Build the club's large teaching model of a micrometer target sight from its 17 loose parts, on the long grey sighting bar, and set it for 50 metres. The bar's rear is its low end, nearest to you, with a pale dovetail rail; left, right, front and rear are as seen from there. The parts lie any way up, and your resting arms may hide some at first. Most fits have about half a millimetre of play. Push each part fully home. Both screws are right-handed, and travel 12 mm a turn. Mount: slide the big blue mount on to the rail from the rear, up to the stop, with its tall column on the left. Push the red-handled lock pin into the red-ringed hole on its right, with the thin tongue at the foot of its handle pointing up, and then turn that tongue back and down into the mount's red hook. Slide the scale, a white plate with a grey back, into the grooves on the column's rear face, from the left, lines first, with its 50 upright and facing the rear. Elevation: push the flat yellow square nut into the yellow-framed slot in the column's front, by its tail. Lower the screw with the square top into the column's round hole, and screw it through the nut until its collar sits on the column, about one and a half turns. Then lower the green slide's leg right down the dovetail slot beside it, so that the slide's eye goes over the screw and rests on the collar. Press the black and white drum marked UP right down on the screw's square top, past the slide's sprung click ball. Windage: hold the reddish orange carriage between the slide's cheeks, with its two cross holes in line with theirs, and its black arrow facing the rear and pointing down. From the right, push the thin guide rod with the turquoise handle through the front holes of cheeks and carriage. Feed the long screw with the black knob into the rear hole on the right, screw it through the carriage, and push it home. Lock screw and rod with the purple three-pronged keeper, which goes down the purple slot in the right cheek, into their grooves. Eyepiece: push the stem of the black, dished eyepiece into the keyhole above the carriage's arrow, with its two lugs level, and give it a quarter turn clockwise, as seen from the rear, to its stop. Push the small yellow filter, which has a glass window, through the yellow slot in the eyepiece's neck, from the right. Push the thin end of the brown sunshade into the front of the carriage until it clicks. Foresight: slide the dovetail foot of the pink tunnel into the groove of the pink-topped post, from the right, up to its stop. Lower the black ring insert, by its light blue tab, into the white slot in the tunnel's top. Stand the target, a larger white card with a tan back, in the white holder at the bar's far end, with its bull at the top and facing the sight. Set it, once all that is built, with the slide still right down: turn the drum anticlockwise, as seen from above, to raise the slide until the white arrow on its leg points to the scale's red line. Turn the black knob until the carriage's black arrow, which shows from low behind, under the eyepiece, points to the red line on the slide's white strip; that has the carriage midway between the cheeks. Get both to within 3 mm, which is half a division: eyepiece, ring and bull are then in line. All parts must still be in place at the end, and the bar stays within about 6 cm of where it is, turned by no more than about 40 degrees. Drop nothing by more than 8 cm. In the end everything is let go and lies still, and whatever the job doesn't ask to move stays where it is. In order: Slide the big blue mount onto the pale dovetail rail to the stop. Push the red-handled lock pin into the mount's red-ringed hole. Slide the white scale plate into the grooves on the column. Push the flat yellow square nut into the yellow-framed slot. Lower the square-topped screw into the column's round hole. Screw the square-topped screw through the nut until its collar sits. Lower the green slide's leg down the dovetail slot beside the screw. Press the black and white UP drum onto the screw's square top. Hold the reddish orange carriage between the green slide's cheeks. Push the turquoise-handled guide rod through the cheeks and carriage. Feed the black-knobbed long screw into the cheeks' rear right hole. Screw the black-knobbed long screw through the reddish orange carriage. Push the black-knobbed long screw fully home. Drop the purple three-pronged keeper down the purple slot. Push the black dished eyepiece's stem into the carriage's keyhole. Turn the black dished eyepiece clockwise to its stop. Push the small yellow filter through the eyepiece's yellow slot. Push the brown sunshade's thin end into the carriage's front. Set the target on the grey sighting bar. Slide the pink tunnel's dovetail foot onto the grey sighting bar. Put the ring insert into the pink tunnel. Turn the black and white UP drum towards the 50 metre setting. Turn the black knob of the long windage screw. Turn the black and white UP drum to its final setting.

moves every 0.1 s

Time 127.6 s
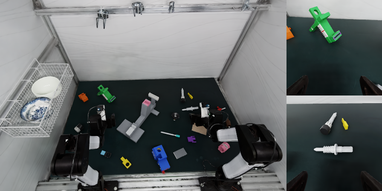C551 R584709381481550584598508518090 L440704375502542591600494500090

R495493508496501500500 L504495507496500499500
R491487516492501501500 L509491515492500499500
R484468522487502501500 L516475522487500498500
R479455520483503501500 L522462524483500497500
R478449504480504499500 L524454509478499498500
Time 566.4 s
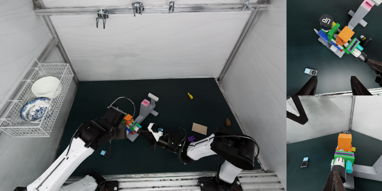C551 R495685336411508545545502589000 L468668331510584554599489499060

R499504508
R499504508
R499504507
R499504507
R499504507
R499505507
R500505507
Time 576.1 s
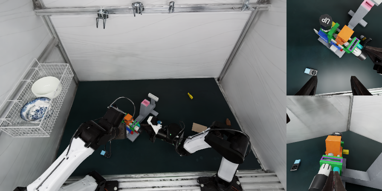C551 R495684346410506544544501590000 L468668331510584554599489499060

R517519491496501495500
R522527489494501493500
R525531488493501492500
R528531487493501492500
R529529484493500492500
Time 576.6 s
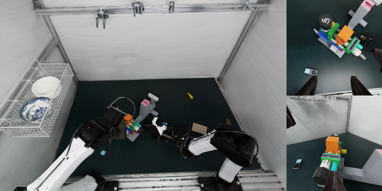C551 R501683344411504545545501589000 L468668331510584554599489499060

R532530484494501491500
R534532484494501490500
R537540490493503483514
R538548496491505477509
R535556501489506471513
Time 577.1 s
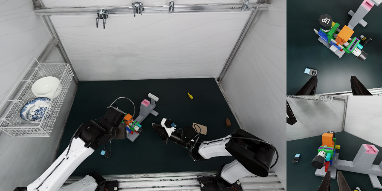C551 R511681343413506548548497588010 L468668331510584554599489499060

R532567501486507466505
R524569498485505469511
R524567499484505468507
R526561501485505467500
R530556502485506465508
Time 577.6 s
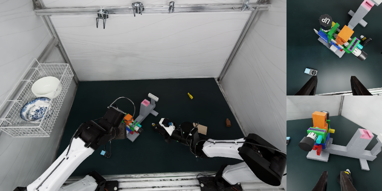C551 R517689346420531552551488585023 L468668331510584554599489499060

R532555500485505463508
R534556495484504461509
R537557492483503460506
R540555488482502460509
R543551486482502460506
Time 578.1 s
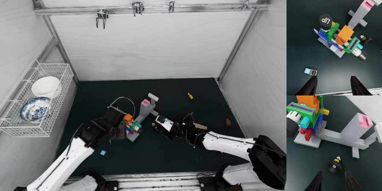C551 R521693351436556553548476584038 L468668331510584554599489499060

R544547483482501460508
R545545480481500460506
R547544478480499460509
R550546476479498460506
R552545474479497459509
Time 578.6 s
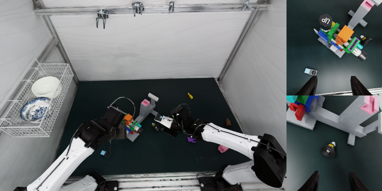C551 R527693352454574549540468586049 L468668331510584554599489499060

R553542471478497459506
R553538470478496460509
R554535470478495460506
R556534469477494461506
R557532468477494461500
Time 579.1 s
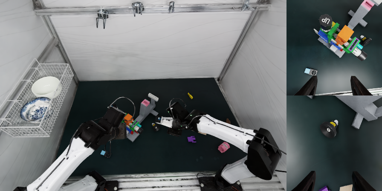C551 R537696351481591537523467591062 L468668331510584554599489499060

R558530467476493461500
R558528467475493462500
R558528467474492462500
R559528466473492462500
R557528465473492465500
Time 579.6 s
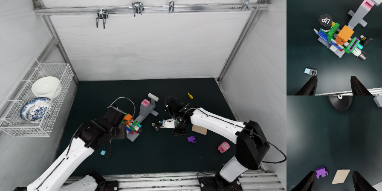C551 R547700349505597525509474596063 L468668331510584554599489499060

R554526465475493469500
R549522467477494473500
R543518469479495476500
R538518470481496479500
R535517471482498481500
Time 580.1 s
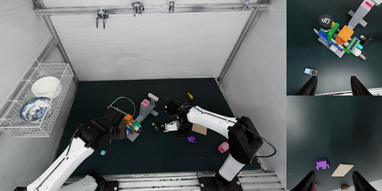C551 R555704348520597516499484599063 L468668331510584554599489499060

R534517471482498482500
R535519470482499482500
R535520470482499482500
R533518469482499483500
R532517468483499483500
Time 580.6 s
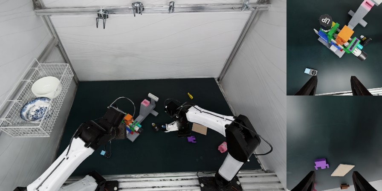C551 R557706348523596514498486599063 L468668331510584554599489499060

R531515468483499484500
R530514468484499484500
R530514468484499485500
R530514468484499485500
R527512470485500486500
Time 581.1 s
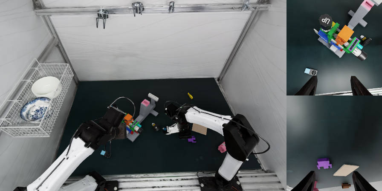C551 R560710345529595509496492600063 L468668331510584554599489499060

R521505476488500489500
R515499482491500492500
R511497487494500495500
R508497490496500497500
R504498494497500498500
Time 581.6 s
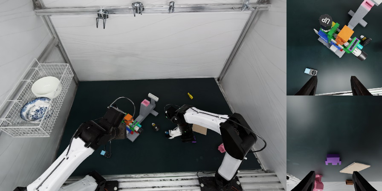C551 R564711341537593502496500600063 L468668331510584554599489499060

R502499497
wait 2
R498499501
R498499502
R498499502
R498499502
R498499502
R498499502
R498499502
R499500501
